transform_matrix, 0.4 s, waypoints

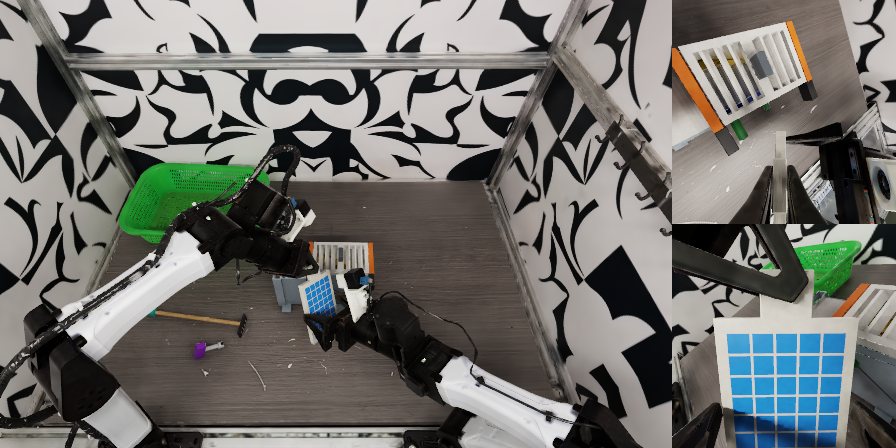R 228 -44 177, 56 77 -32, 67 -64 -37, 89. L 285 -17 238, 15 -61 -78, -41 -75 51, 9. Camera -108 -57 884, 62 -1 -79, -1 -100 1
right matrix: 0.490 0.669 0.558 0.228 0.005 -0.643 0.766 -0.044 0.872 -0.372 -0.319 0.177; gripper: 0.089
left matrix: 0.898 -0.414 0.151 0.285 -0.244 -0.752 -0.613 -0.017 0.367 0.513 -0.776 0.238; gripper: 0.009

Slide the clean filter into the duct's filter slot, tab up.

right matrix: 0.488 0.670 0.559 0.210 0.004 -0.642 0.767 -0.070 0.873 -0.372 -0.316 0.189; gripper: 0.090
left matrix: 0.898 -0.414 0.150 0.284 -0.244 -0.752 -0.613 -0.017 0.367 0.514 -0.776 0.238; gripper: 0.000
